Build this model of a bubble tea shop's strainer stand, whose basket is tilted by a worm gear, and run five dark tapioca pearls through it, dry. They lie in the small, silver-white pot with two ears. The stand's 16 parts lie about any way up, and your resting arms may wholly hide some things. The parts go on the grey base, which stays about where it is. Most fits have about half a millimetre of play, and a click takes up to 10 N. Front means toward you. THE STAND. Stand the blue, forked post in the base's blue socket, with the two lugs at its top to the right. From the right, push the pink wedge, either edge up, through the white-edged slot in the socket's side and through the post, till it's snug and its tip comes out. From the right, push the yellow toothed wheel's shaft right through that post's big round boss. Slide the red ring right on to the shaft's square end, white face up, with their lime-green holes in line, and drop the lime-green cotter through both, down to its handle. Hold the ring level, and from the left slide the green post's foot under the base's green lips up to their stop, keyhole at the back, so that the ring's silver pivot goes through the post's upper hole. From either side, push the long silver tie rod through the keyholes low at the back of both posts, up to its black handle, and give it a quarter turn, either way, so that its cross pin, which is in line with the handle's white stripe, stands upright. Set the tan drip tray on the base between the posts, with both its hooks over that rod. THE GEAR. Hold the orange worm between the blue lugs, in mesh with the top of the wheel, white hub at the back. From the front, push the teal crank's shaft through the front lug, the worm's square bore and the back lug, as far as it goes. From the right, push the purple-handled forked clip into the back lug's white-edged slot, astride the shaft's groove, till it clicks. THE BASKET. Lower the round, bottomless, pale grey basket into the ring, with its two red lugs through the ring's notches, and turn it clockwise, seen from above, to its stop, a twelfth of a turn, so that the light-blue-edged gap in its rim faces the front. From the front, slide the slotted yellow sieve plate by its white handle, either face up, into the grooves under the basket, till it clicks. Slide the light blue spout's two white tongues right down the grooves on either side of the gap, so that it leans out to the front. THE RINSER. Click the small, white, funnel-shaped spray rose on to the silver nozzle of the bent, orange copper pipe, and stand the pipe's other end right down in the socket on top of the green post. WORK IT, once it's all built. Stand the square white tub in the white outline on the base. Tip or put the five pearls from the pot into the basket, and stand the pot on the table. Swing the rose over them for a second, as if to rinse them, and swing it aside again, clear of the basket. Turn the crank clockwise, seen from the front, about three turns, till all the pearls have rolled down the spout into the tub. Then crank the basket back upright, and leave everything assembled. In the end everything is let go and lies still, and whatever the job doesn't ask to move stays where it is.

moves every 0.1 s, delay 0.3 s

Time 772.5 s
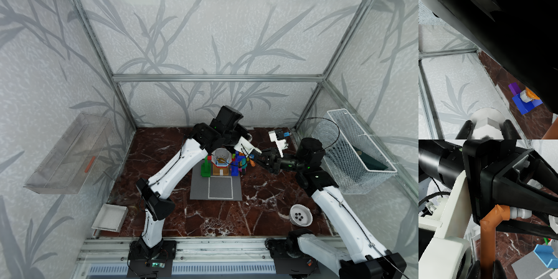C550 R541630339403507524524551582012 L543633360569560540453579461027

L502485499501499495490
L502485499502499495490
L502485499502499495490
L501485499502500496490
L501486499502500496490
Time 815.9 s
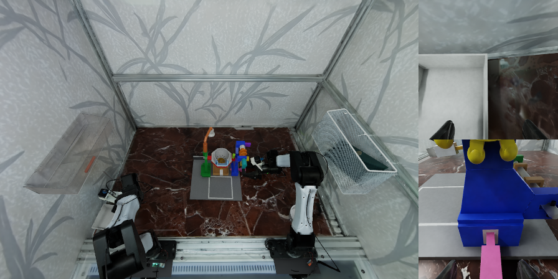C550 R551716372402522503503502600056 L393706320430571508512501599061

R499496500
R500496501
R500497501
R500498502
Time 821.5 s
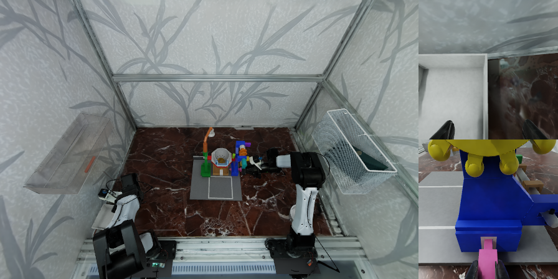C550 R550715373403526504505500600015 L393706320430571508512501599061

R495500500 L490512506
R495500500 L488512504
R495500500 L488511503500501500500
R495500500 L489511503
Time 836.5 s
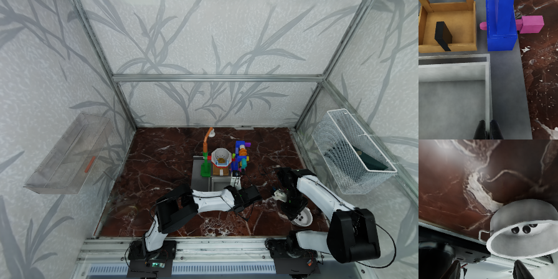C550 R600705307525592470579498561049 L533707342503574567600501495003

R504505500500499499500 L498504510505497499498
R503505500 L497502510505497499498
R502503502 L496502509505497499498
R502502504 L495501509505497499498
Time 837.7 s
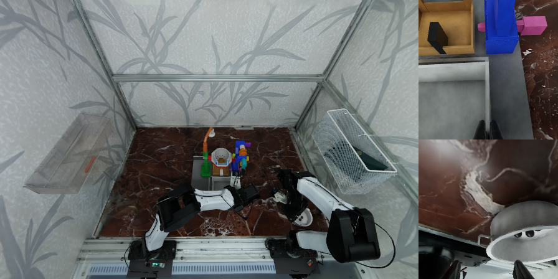C550 R601707305525592470580498561049 L533710344503573568600500495003

hold
hold
hold
hold
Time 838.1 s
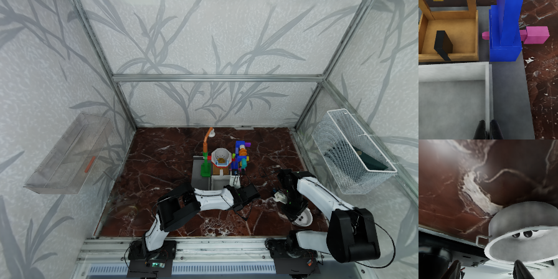C550 R602707306526592470579498561049 L532709346502571571600500497003

L499503500500500502498
L498506500500499504498
L497508500500499506498
L497508500500499507498
L499502500500499505498
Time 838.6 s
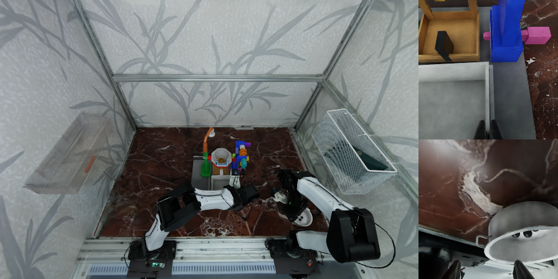C550 R602707306526592470579497561049 L532710346501571571600501497003

hold
L500500500
L501500503
L501499504
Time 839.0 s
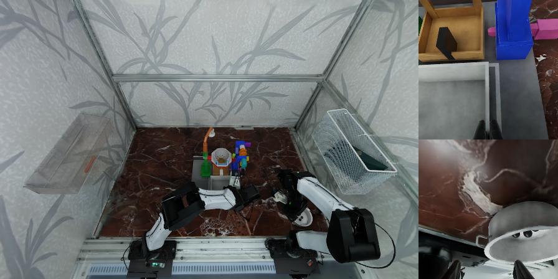C550 R602707306526592470579497561049 L531712346496570571600507498003

L501500507
L502500508
L503500508
L504500505
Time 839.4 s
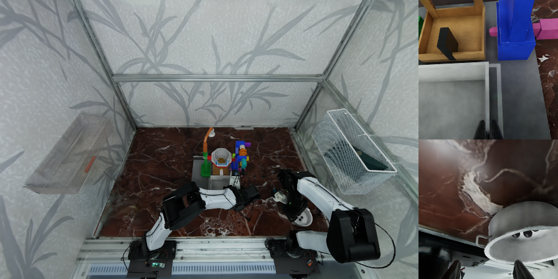C550 R602707306526592470579497561049 L531713347495570571600508499003

L505500502
L505500501
L505500501
L506500501
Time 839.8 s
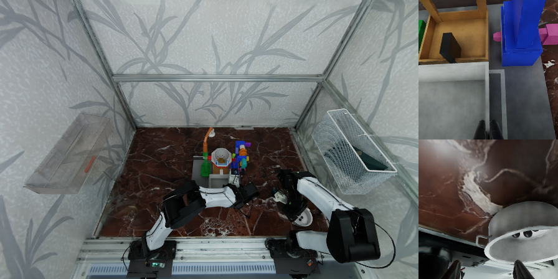C550 R602707306526592470579497561049 L530713349494570571600509500003

L505499501
L505499500
L503499499
L502500499
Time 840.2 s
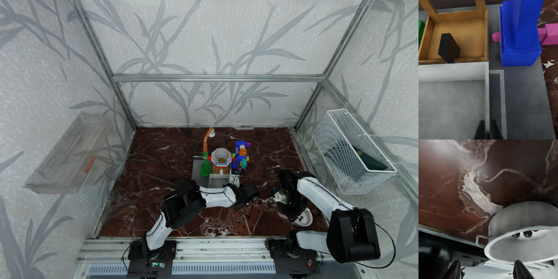C550 R602707306526592470579497561049 L530713349494570571600510499003

hold
hold
L501500499499500499535
L501500499499500499535
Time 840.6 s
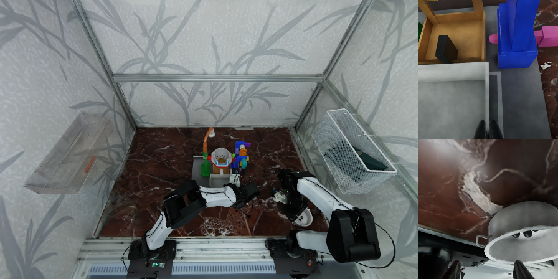C550 R602707306526592470579497561049 L531713349495570571600509499003

L500500499499500499523
hold
hold
hold
hold
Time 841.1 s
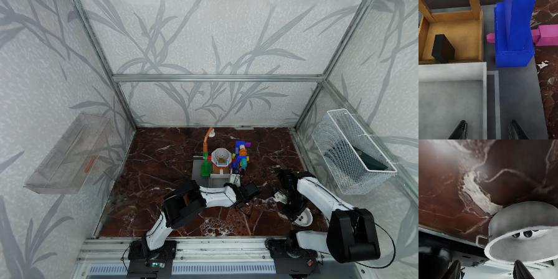C550 R602707306526592470579497561049 L532713349496571571600508498037

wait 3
R498497500499505501500 L495491490500498503500
R496494499498511502500 L491482480500497505500
R496492502498514502500 L492475475499499504500
R496491507499514501500 L496467475498501502500
R496492510500514501500 L493457483498503500500
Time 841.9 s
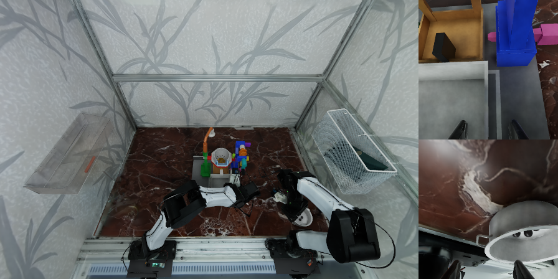C550 R602707305526592469580498560049 L530713349494571570600509499037

R496492510501514501500 L487453491496503500500
R497492509501513501500 L480452494494504500500
R497493508500511501500 L475454498493504501500
R498494508500510501500 L474457500493505501500
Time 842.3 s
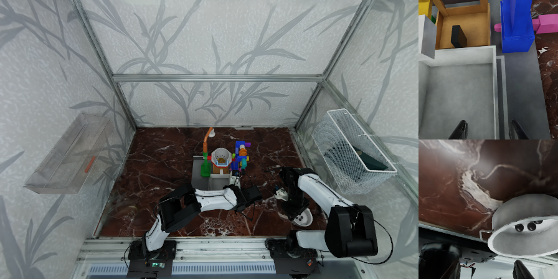C550 R601705306521592465587499550049 L529706342493573568599511498037

R498494508500510501500 L473460499494506501500
R498494508500510500500 L473461498494506500500
R498494509500510500500 L472461497494507500500
R498496507500507500500 L480474496495506501500
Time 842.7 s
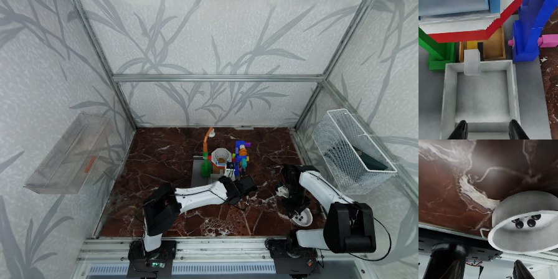C550 R601703307516592464591500541049 L522692343496577564600508496037

R499496507500507501500 L479476495495506501500
R499495507500508501500 L477475493495507500500
R499494509500509501500 L472469494495507498500
R498494510500510500500 L467464493496508497500
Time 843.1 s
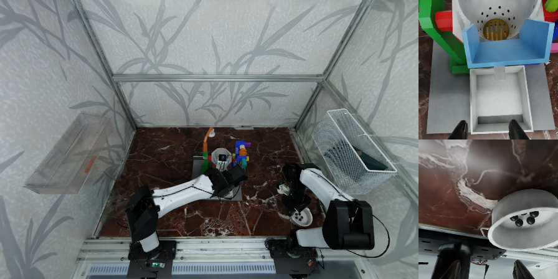C550 R600702309514592462594500534049 L513682343499580560600506493037

R498494510500511500500 L465468491495510497500
R498495509500510500500 L472480490494511499500
R499496509500510501500 L471486488493513500500
R499496509500510501500 L469490486492516499500
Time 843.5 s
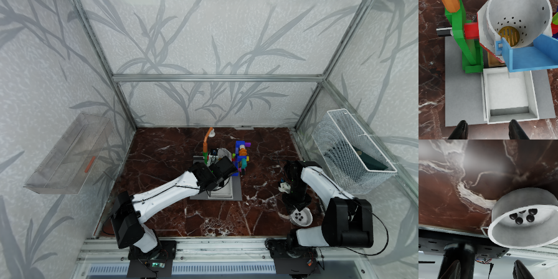C550 R600701310511592462596500527049 L505672343505582558599501490037

R499496509500509501500 L473492487493516499500
R499497512501510500500 L471489487495519496500
R500499513502511500500 L472488487497523494500
R501502514502511500500 L471489489500526493500
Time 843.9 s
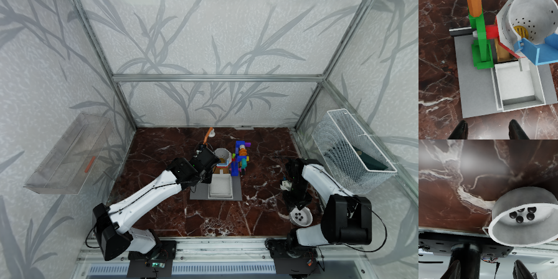C550 R600700311507592461598500518049 L493665342512584553599497483037

R501504513502510500500 L476486491505530490500
R502506513503507500500 L481487491510533490500
R502506513504505499500 L483487493514534489500
R503508511504502499500 L484485494519531491500
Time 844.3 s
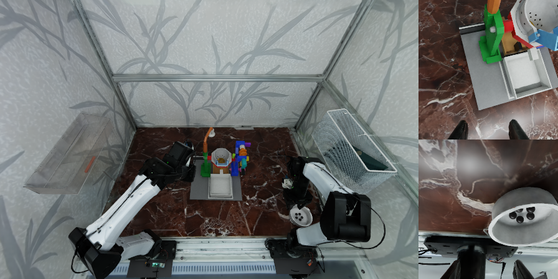C550 R600700313503592460600500509049 L480661341524584549595490471037

R502510508503501499500 L487483496521527492500
R502510506 L497485496519522494500
R502511503 L500484496520521495500
R502512503 L500484496520519496500
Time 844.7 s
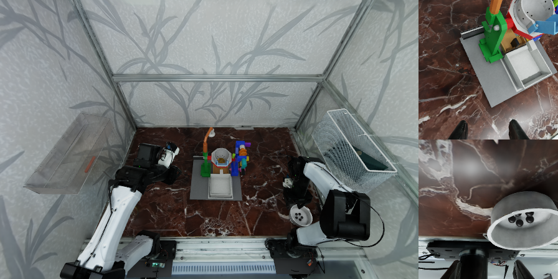C550 R601701314502592461600500506049 L467659339540577550587485454037

R502512502 L497483497520517496500
R501510502 L500485498518514498500
R501508503 L502488498515512498500
R501506503501500500500 L502490498512509499500
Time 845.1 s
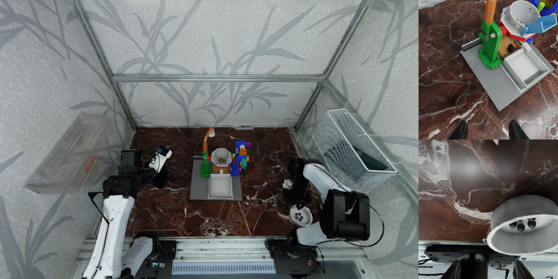C550 R601703313502592461600500505049 L462657338548568555581488443037

R501505503 L500491499511507499500
R501505502 L500491499510506499500
R501505501500501500500 L499493499509505499500
R501505501 L500493499508505499500
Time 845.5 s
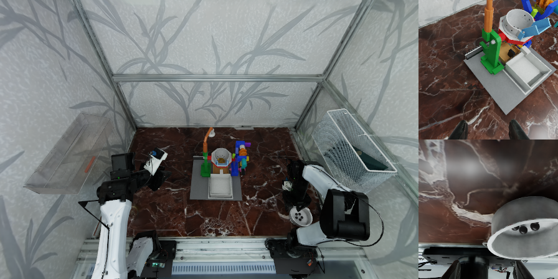C550 R601705312502592461600500505049 L459655337552562559578494438037

R501504503 L503494499507505499500
R501504503 L506494500506506499500
R501503504 L507495500505506499500
R501503504 L506495500505505499500
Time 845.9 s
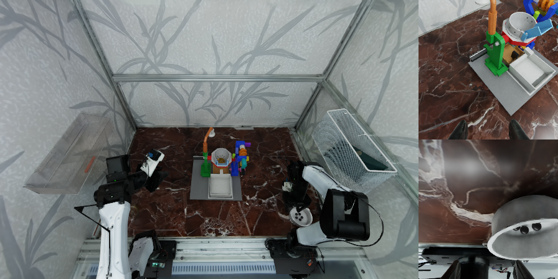C550 R601706311502592460600500505049 L457654337551559563578498438037

R501503504 L506495501504505499500
R501503504 L505495501504504499500
R501502502 L503496501503502499500
R501502501 L502498500
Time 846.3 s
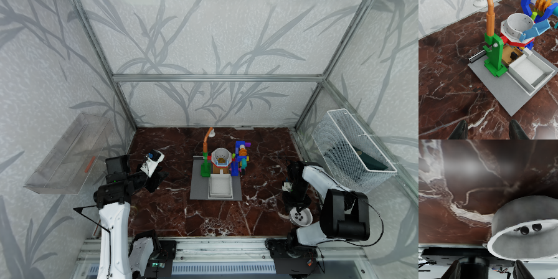C550 R601706312502592460600500505049 L457654337553557563577499436037

hold
hold
hold
hold
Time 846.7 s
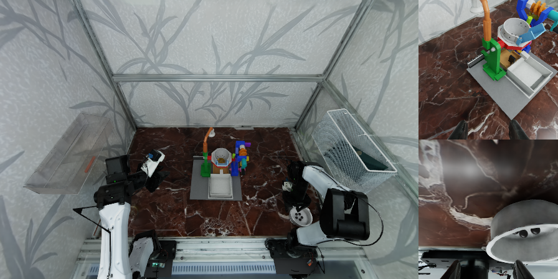C550 R601707312502592461600500504049 L458653337555555563575501434037

hold
R499506504501506501500
R499512508503512501500
R499511508503512501500
R500510504503506500500
R501509501502501499500
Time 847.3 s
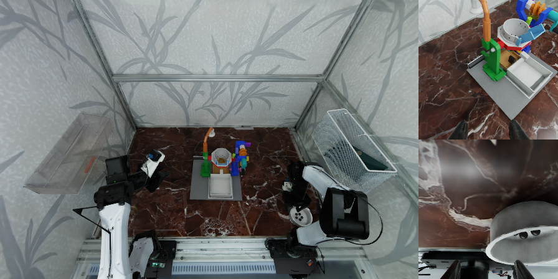C550 R601708313501592461600500502049 L458653337555555563575501434037

R500511498
R501510498
R501509500
R500507499
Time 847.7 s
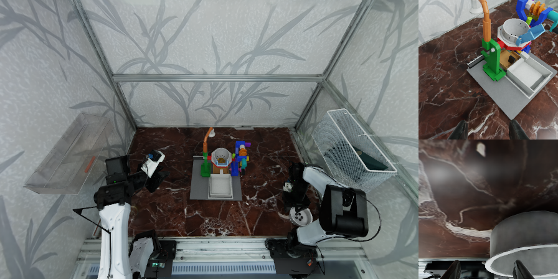C550 R601711313498592462600500496049 L458653337555554563575501434037

R500506498500500500500
R499505496
R500504497
R500502499
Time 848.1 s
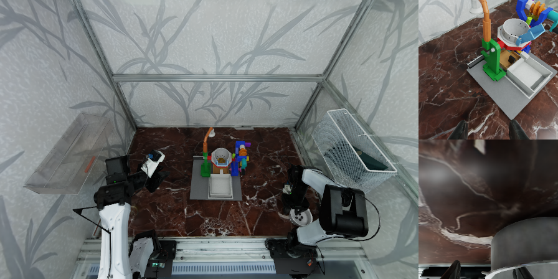C550 R601714311498592462600500496049 L458653337555554563575501434037

hold
hold
hold
hold
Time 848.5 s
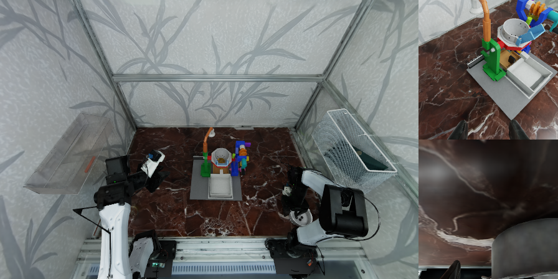C550 R601715310498592461600500496049 L458653337555554563575501434037

R500499501500500500460
R500499501500500500460
R500499501500500500470
R500499501500500500490
R500499501500500500493
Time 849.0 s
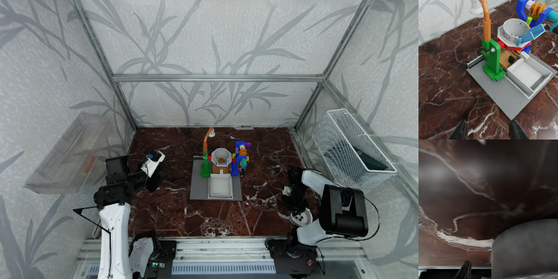C550 R601715310498592461600500496020 L458653337555555563575501434037

R500499501500500500493
R500499501500500500493
hold
hold
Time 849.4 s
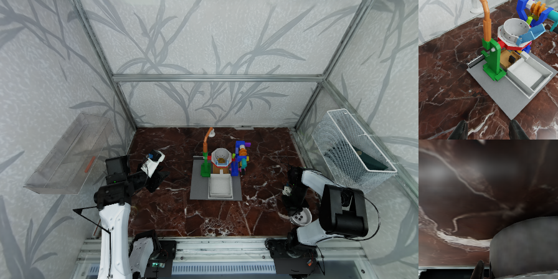C550 R601715310498592461600500496007 L458653337555555563575501434037

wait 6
R499486494497501500494
R498471489494501500493
R498461493496503499493
R498457497499505497493
